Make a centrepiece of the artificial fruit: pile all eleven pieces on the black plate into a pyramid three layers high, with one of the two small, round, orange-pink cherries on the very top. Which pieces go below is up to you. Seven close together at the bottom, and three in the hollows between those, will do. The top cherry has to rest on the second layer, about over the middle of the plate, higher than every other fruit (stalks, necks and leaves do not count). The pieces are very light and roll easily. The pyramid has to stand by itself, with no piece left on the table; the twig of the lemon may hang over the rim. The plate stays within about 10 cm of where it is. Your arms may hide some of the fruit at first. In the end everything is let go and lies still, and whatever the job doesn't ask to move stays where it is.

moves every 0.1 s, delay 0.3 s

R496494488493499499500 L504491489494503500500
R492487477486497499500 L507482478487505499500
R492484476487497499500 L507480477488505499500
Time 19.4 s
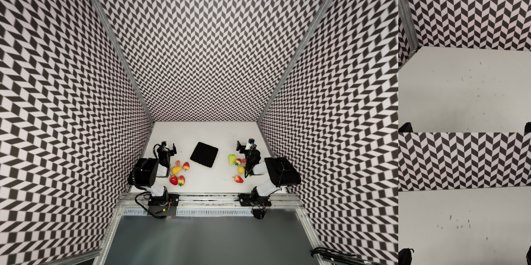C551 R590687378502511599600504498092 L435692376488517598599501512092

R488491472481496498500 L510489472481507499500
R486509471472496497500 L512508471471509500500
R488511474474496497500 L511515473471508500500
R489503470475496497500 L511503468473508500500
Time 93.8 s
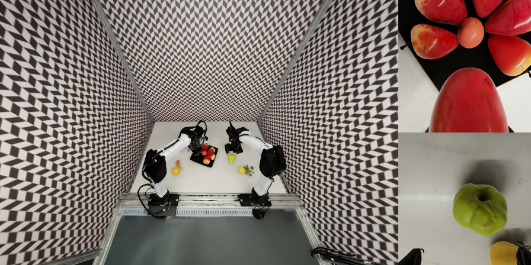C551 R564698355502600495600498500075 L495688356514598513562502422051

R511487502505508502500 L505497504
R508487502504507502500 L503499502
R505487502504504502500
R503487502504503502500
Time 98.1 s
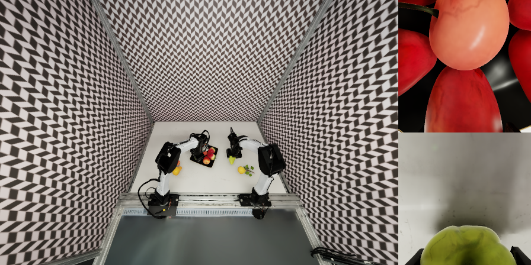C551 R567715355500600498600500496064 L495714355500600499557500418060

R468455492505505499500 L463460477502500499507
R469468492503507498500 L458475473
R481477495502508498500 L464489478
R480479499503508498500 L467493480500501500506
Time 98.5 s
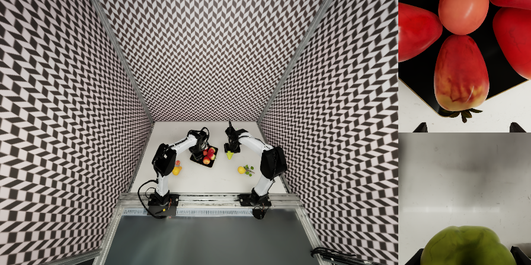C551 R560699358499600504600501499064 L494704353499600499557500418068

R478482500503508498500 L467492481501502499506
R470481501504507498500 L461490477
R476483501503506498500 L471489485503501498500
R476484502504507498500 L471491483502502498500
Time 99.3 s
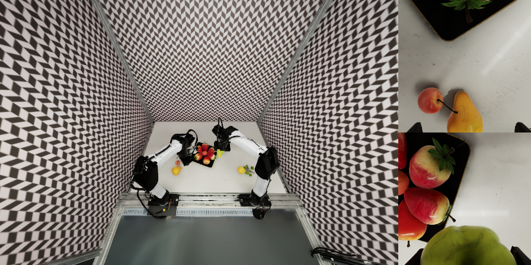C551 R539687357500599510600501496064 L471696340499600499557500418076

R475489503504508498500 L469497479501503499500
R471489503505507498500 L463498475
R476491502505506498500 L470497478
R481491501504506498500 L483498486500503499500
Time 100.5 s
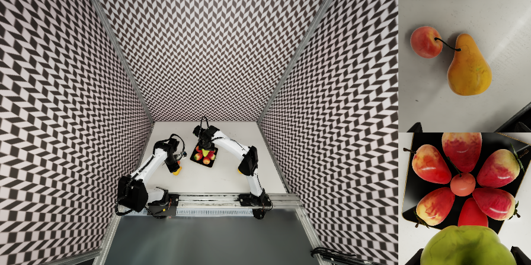C551 R512682357501598519600501491064 L453694328499600500555500417076

R496494502503504498500
R499495502502504499500
R502495502502504499500
R504495502502504499500
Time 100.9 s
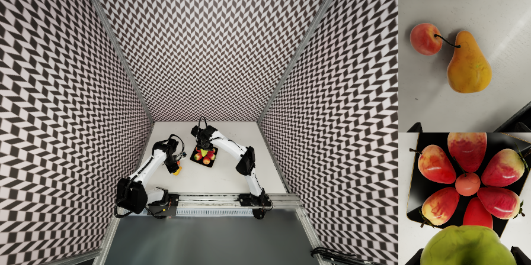C551 R510682357502598520599500490064 L452694328499600500555501417076

R504495503502503499500
R503495503502503499500
R503495503502503499500
R503496503502503499500
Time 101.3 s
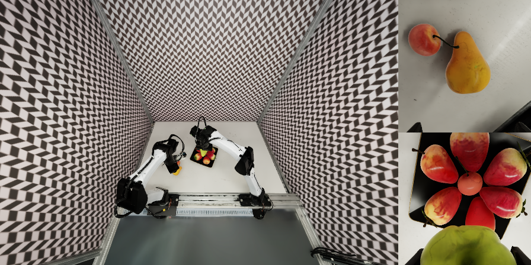C551 R509682357502598520599500489064 L452694327500600500555500417076

R502498502
hold
hold
hold
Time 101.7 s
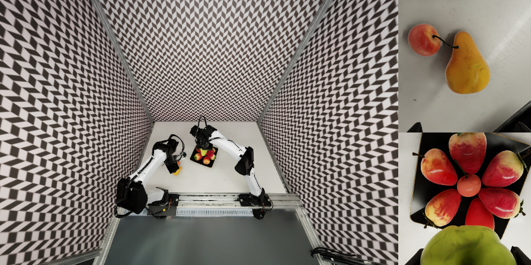C551 R509681358503598521599500488064 L452694327500600500555500417076

hold
hold
R498515501494500501500 L501510501500497501500
R496530501488500502500 L502519502500494501500
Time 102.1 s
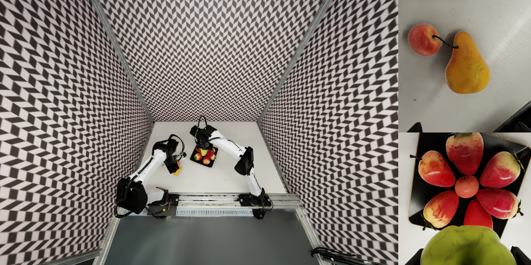C551 R510681358504598522599499486064 L452694327500600500555500417076

R496534501486500502500 L502520503500493500500
R495539502483500503500 L504522506502492500500
R495539503482500505500 L506524509503491500500
R494530502485499506500 L506522509502492500500
R495526499490498505500 L505527509502494500500
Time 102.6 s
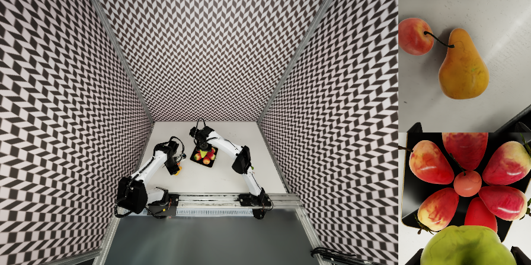C551 R509689358506599513599496485064 L452699326499600498559499419076

R495521498494498505500 L504531510503496500500
R496517498497498504500 L503532508503498500500
R497515498497498504500 L503527509503499500500
R497510499498498504500 L504517512504499499500
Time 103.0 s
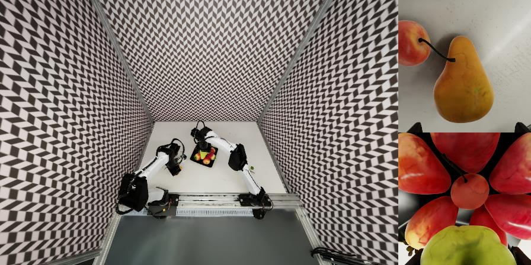C551 R508699360504600501599496484064 L453706326499600498564499423076

R497507500499498504500 L504512512504499499500
R499505499499498503500 L503509509503499500500
R499503499499499503500 L502507507
R500501498498499503500 L502505505
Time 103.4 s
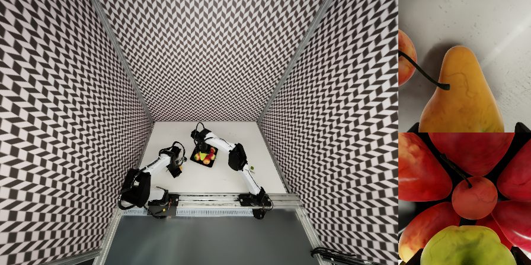C551 R508704359503600500599497484064 L453714326499600498565499424076

R499500498498499503500 L501504504
R499500498498499503514 L501503503500500501495
R499500498498499503509 L501503502500500501495
R500500498498499503500 L501503502500500501494
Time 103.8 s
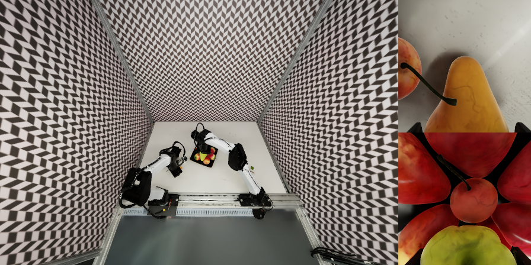C551 R508705359504600499599496484064 L453715327500600500565500424076

R501499498499499502500 L500502502501500500494
R501498498 L500501502501500500494
R501497498 L499501501500500501494
R501497499 L499500501500500501494
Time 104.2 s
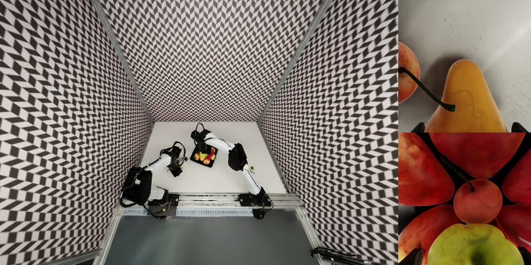C551 R507706359502600499599498485074 L454716328500600500565500424070

R501497499 L499500501500500501494
R501497499 L499500501500500500494
R501497499 L500500501500500500494
R501497499 L500500501500500500495
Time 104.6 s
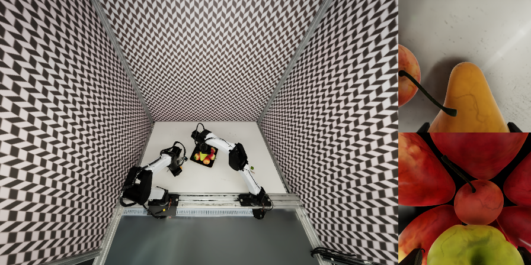C551 R507706359501600499599499485074 L454716328500600500565500424062

R502497499 L500499501500500500507
R501491499 L500484501
R501484499 L500469501
R500478500 L500456501501499500500
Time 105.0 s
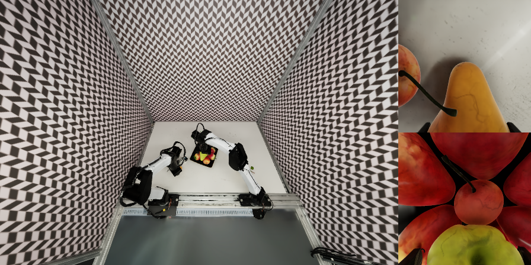C551 R507706359501600499599499485074 L454716328500600500565500424061

R498479503 L499462499
R498470503502496503500 L500466495500491501500
R500462502503492503500 L502468492499484502500
R506461500504486504500 L512467499501477501500
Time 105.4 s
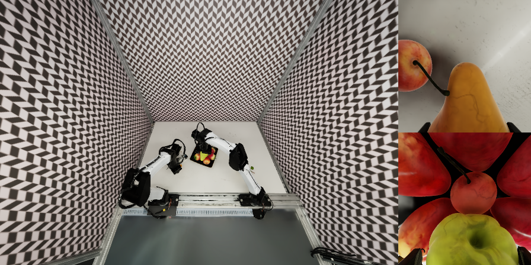C551 R508703358501600498599498485074 L454709330500600502565502424061

R512464497505481504500 L520466506504474500500
R526476490503478502500 L527472509504472500500
R534487489502476501500 L529477511503471500500
R526496495502481501500 L521486508501476500500
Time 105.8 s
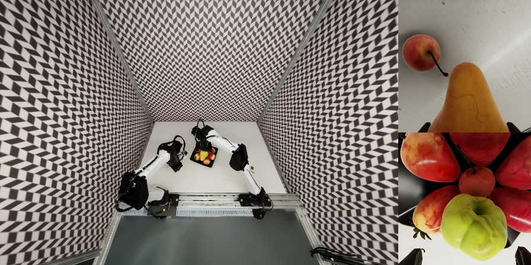C551 R508694358499600500600501494074 L457700331499600504574503433061

R523500499503481502500 L520486509502476500500
R523502499503480503500 L522484511503475501500
R520502498503483502500 L520485511503480501500
R523498498503482503495 L523484513504478500500
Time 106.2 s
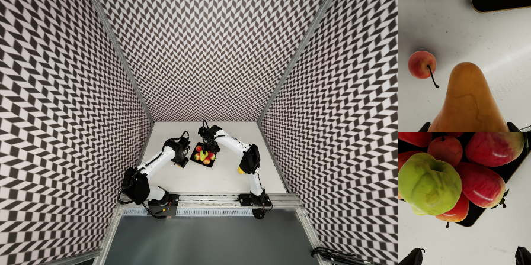C551 R520689352501600498599500514074 L467694335500600507587504451061

R525497498504480503495 L522484512504476500500
R522499498503482502500 L519486510503480501500
R525499497503481502500 L522486512504479501500
R527501496503479502500 L522486513504477501500
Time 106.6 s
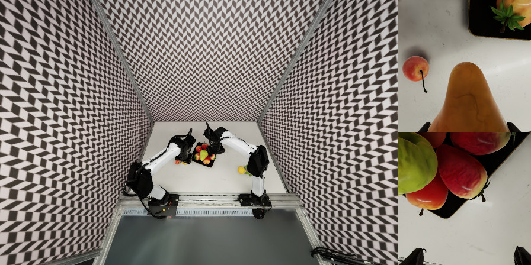C551 R530690348501600497595500531070 L475690338498600509595504469061

R524502496502482501500 L519487511503480501500
R526501496503481501500 L520488512504479500500
R527502496503480502500 L520489512504478500500
R525504496503482501500 L517491510504481500500
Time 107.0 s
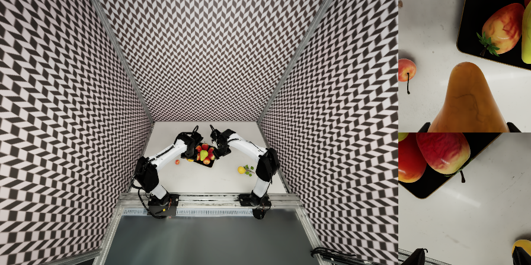C551 R540690343501600496588500548069 L484686343497599512599504487061

R527503497503481501500 L520492512504480500500
R528504497503479502500 L521492512504478500500
R524505497503482501500 L519492512504481500500
R528504496503481501500 L521493512505480500500
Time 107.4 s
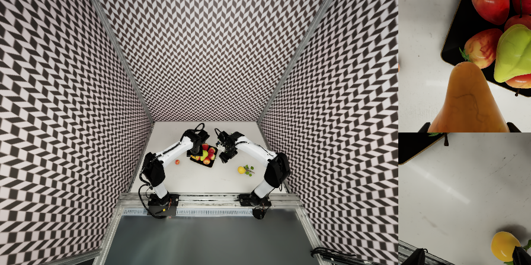C551 R550690339502600496579501562069 L493684347497599515600502506061

R529504496503479501500 L520493512505478500500
R525505496503481501500 L517493511505481500500
R527505496503481501500 L518493511504481500500
R525505497503480501500 L515494510504481501500
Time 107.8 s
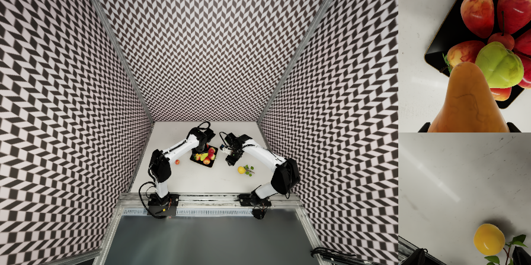C551 R560692335501600497567502574069 L501683351496598518597499524061

R525505497502481500500 L517493511504482501500
R517503501502486500500 L508496506503487502500
R513503502502487500500 L504496503502488503500
R512504501501488500500 L502496503502489503500
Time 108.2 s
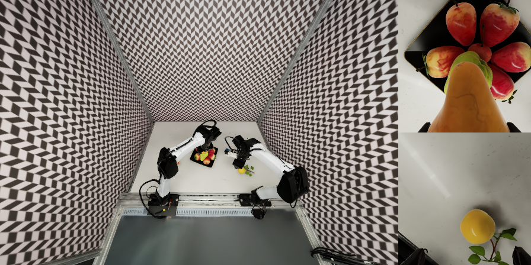C551 R570693331500600498554502584069 L510681355496598521591495540061

R514504500501490500500 L505495505502490502500
R512503501502491500500 L504497503502492502500
R509502502502492500500 L501498502501493503500
R508502502501493500500 L500498502501494503500
